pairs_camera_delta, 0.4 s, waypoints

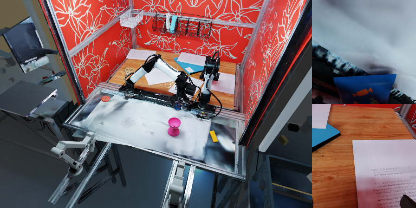R 488 -256 1650, 43 -23 88, 89 26 -37, 95. L 174 8 1447, -3 72 70, -96 17 -21, 87. Camera 1031, 0 -72 -69

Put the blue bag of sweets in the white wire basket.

R: position x=+0 y=+0 z=+0 | L: position x=+1 y=+14 z=+9 rotation rx=-0.2 ry=-0.4 rz=-1.1 grip=-1
